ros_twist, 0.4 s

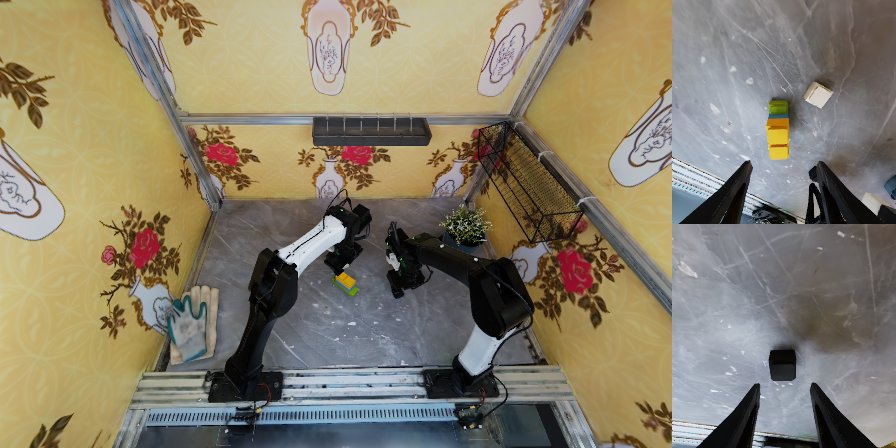R 277 -175 51, -1 -1 -100, 31 -95 1, 53. L 327 21 116, 2 -3 -100, 75 -66 3, 67. Camera -133 58 885, 64 -1 -77, -2 -100 0

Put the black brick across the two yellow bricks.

right_twist: {linear: {x: 0.000, y: -0.002, z: -0.001}, angular: {x: 0.00, y: 0.00, z: 0.00}}
right_gripper: {position: 0.054}
left_twist: {linear: {x: -0.024, y: 0.114, z: 0.025}, angular: {x: 0.00, y: 0.01, z: -0.44}}
left_gripper: {position: 0.068}
